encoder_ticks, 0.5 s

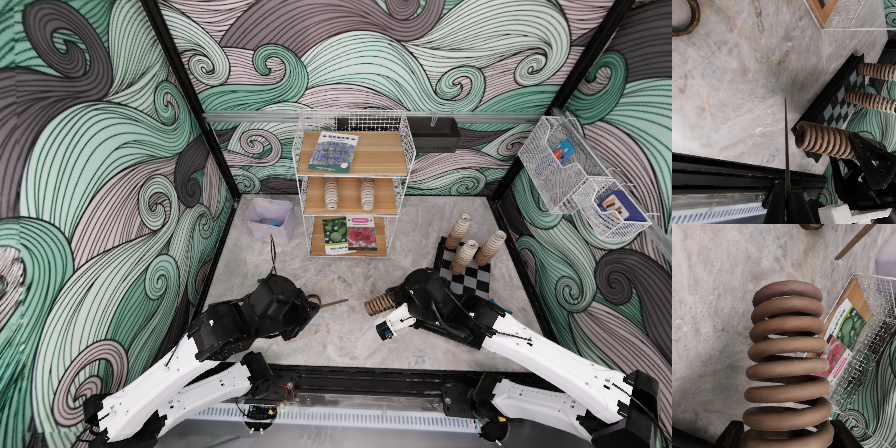R joints 53 67 55 -39 6 -84, 204 -57 187, 46 44 -77, 54 55 64, 48. L joints -48 42 56 -61 0 -91, 141 146 246, 47 -52 -71, 48 -52 70, 3. Camera -101 60 897, 61 7 -79, 8 -100 -2
2650,2812,2672,1605,2113,1095,48,1499,2520,2688,1359,2047,1014,3

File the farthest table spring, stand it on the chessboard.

2781,2645,2713,1484,2251,992,22,1391,2589,2796,1317,2075,1026,0
